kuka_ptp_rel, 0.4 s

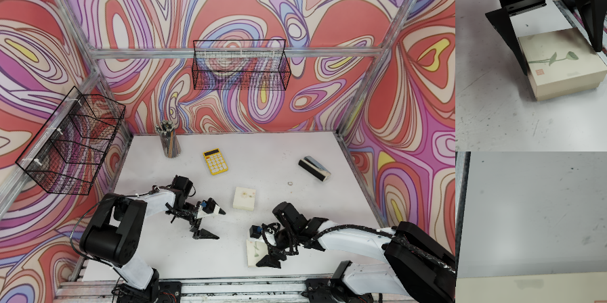R joints 44 76 24 -9 -36 -31, 119 -56 39, -12 70 -70, 98 -2 -19, 91. L joints -18 95 43 -34 66 85, 197 82 88, -24 -88 -40, -97 26 0, 90. Camera -116 48 845, 66 0 -75, -2 -100 -1

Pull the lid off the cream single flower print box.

R: PTP_REL {A1 4.13, A2 -5.29, A3 -5.30, A4 7.26, A5 7.23, A6 0.63}
R: GRIP(91.4)
L: PTP_REL {A1 0.00, A2 0.00, A3 0.00, A4 -0.07, A5 0.00, A6 0.00}
L: GRIP(91.4)
